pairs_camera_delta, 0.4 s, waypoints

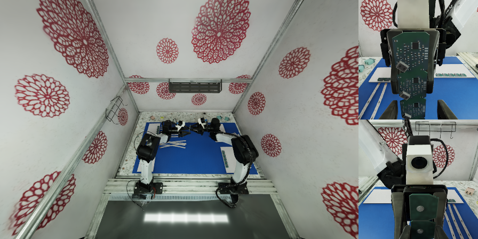R 99 69 810, -100 0 0, 0 -76 65, 23. L 81 93 831, 100 2 -1, -2 77 -64, 42. Camera 881, 0 -65 -76

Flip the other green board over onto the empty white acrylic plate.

R: position x=+0 y=+0 z=+0 grip=-6 | L: position x=+1 y=-4 z=+1 rotation rx=+0.5 ry=-0.7 rz=-0.8 grip=-16
